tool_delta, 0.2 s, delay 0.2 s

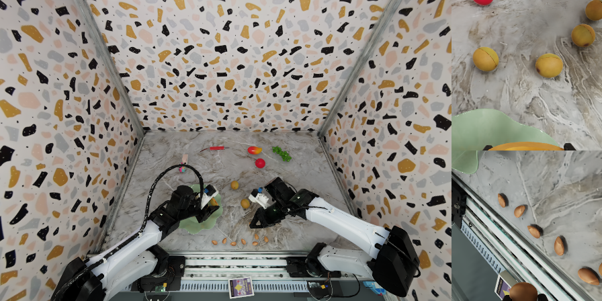R 120 752 258, -64 75 -16, 69 65 32, 16. L -43 746 345, 71 54 46, 55 0 -84, 45. Camera 876, 1 76 65, 100 -1 0

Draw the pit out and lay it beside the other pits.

R487547558447525506498 L432433455509449489499
